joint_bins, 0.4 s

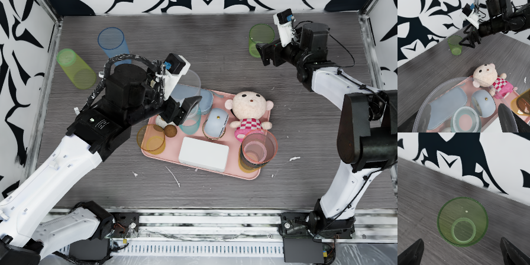R joints 5 117 73 12 -21 -13, 549 -201 117, 76 42 -49, 49 -87 1, 89. L joints -34 72 61 -19 13 8, 313 55 265, 58 -64 -50, -75 -67 -1, 82. Camera 2 1 873, 31 3 -95, 0 -100 -3

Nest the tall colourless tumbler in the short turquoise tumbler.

130 145 135 139 130 129 254 128 124 99 159 128 127 214
